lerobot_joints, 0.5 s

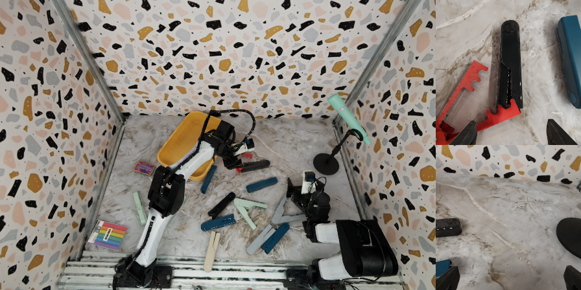R joints 2 88 12 59 0 -5, 356 -299 100, 96 2 -28, 4 -100 8, 94. L joints -31 137 120 -45 25 40, 450 -44 100, 15 -58 -80, -97 -22 -1, 60. Camera -90 33 986, 57 2 -82, 2 -100 -1
{"right_j1.pos": 1.8, "right_j2.pos": 88.5, "right_j3.pos": 11.9, "right_j4.pos": 59.0, "right_j5.pos": 0.4, "right_j6.pos": -4.8, "right_grip.pos": 100, "left_j1.pos": -30.8, "left_j2.pos": 137.1, "left_j3.pos": 119.7, "left_j4.pos": -45.5, "left_j5.pos": 25.1, "left_j6.pos": 40.4, "left_grip.pos": 64}

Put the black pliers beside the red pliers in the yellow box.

{"right_j1.pos": 1.8, "right_j2.pos": 88.5, "right_j3.pos": 11.9, "right_j4.pos": 59.0, "right_j5.pos": 0.4, "right_j6.pos": -4.8, "right_grip.pos": 100, "left_j1.pos": -31.1, "left_j2.pos": 138.7, "left_j3.pos": 118.2, "left_j4.pos": -43.4, "left_j5.pos": 26.7, "left_j6.pos": 40.7, "left_grip.pos": 63}
